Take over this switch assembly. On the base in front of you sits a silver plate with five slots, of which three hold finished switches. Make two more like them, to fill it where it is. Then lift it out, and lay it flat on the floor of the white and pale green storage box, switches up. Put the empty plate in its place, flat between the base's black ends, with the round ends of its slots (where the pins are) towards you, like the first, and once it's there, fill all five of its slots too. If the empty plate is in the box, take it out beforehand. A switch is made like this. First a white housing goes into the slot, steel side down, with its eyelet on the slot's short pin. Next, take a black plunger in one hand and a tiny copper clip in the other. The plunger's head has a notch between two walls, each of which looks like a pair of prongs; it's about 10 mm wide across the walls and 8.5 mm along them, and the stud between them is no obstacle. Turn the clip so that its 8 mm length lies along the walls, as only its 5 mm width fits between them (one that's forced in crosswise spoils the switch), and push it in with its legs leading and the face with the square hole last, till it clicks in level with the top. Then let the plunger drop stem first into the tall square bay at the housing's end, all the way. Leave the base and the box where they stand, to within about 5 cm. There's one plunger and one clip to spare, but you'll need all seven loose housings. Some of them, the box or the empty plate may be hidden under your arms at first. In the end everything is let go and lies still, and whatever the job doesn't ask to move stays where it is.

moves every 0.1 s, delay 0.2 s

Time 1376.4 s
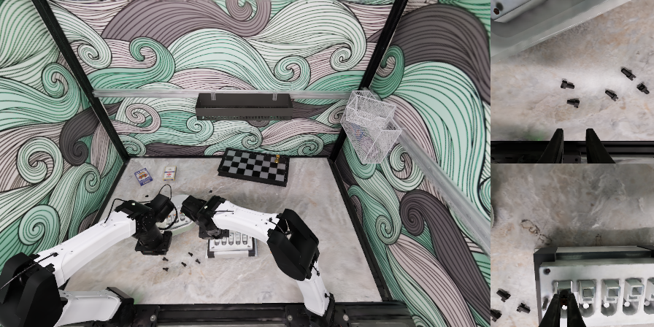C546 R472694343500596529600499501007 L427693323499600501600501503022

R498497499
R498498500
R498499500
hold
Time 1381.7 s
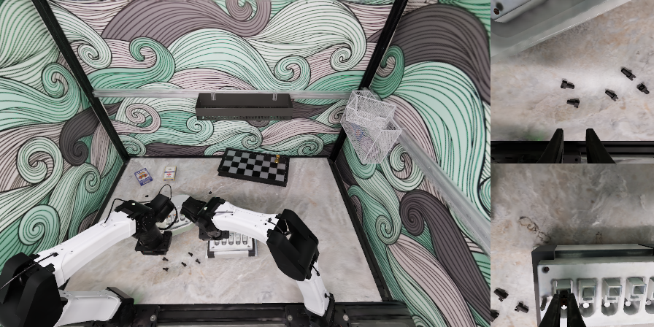C546 R472695342501596528600499502007 L427693323499600501600501503022

R499498501
R499498501
R499498501
R499498501
R499498501
R499498501
R500499501
R500500500
R500501500
R500502500
R500502500
R500503500
R501503500
R501503500
R501503500
R501503500
R502503500
R502503500
R502503500
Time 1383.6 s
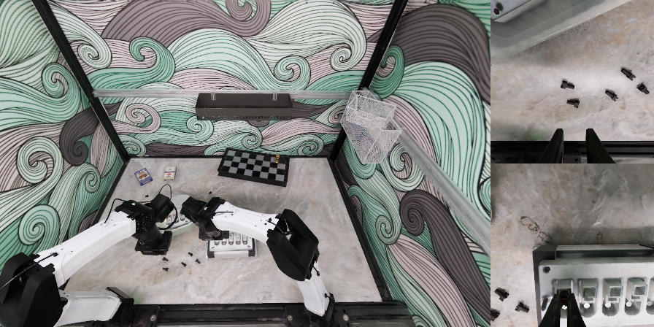C546 R472695342500596529600500502007 L427693323499600501600501503022

R501503500
R502503500
R502503499
R502502499
R502502500
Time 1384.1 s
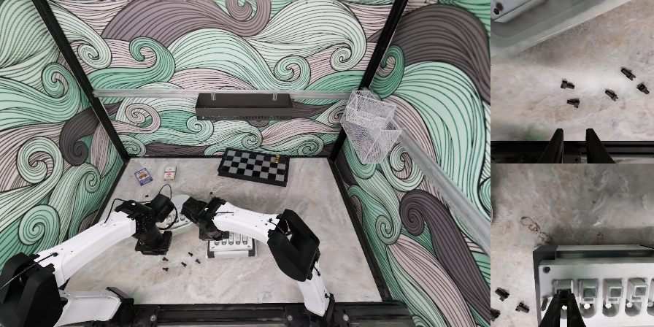C546 R472695342499596529600500502007 L427693323499600501600501503022

R501502500
R501502500
R501502500
R501502500
R501502500
R501499500
R500496501
R500496501
R500497501
R500497501
R500497501
R500497501
R500497501
R500497501
R500497501
R500497501
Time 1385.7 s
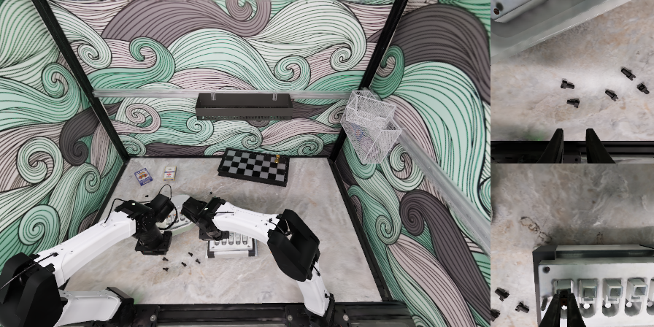C546 R472695342500596528600499502007 L427693323499600501600501503022

R500497501
R499497501
R499497501
R499497501
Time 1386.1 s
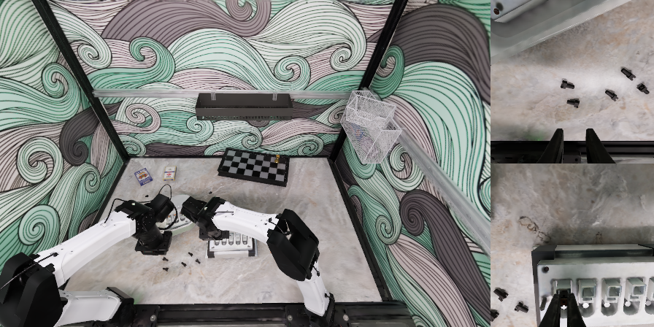C546 R472695342500596528600499502007 L427693323499600501600501503022

R499498501
R499498501
R499498501
R499498501
R500499500
R500500500
R500501500
R500502500
R500502500
R500503499
R500503500
R500503500
R500503500
R500503500
R501503499
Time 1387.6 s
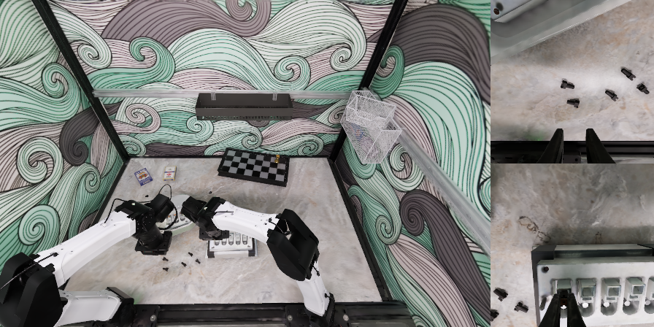C546 R472695342500596528600499502007 L427693323499600501600501503022

R501503499
R501503499
R501502499
R501502499
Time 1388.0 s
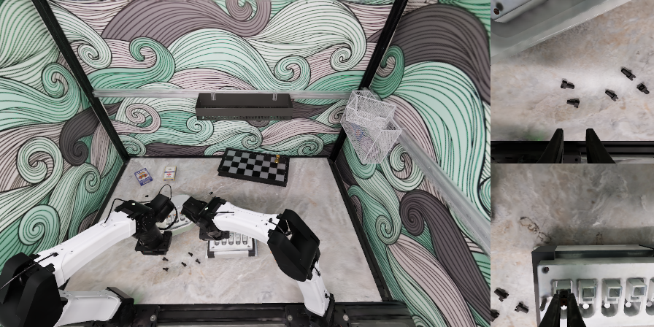C546 R472695342500596529600500502007 L427693323499600501600501503022

R501503499
R501502499
R501502499
R501502499
R501502499
R500499500
R500496500
R500496500
R500496500
R500496500
R500496500
R500497500
R500497500
R500497500
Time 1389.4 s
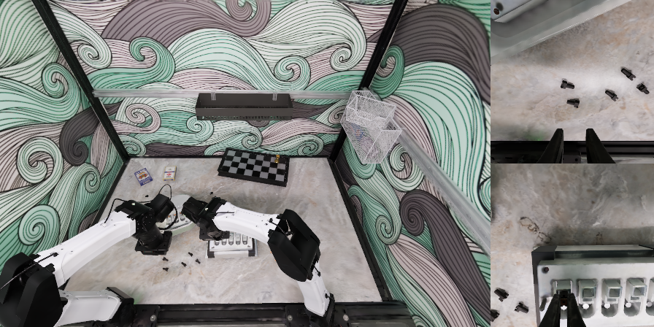C546 R472695342500596529600500502007 L427693323499600501600501503022

R500497500
R499498500
hold
hold
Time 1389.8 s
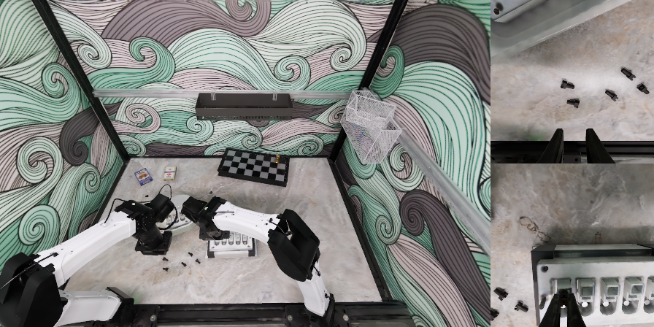C546 R472695342500596528600499502007 L427693323499600501600501503022

hold
R499499501
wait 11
R500500501
R500500500
hold
R500501500
R500502500
R501503500
R501504499
R502505499
R503505499
R503505498
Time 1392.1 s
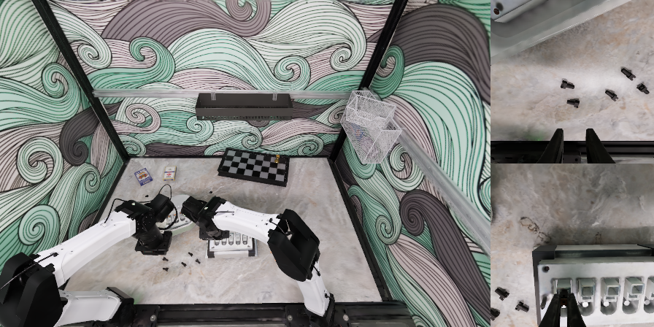C546 R472695342500596529600500502007 L427693323499600501600501503022

R503504498
R503504498
R502503499
R503503498
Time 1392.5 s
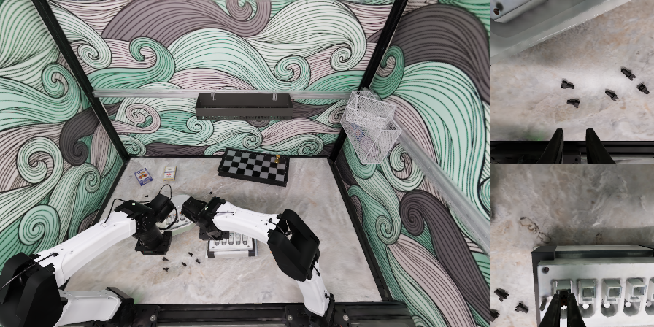C546 R472695342500596529600500502007 L427693323499600501600501503022

R503503498
R503503498
R502502499
R501502499
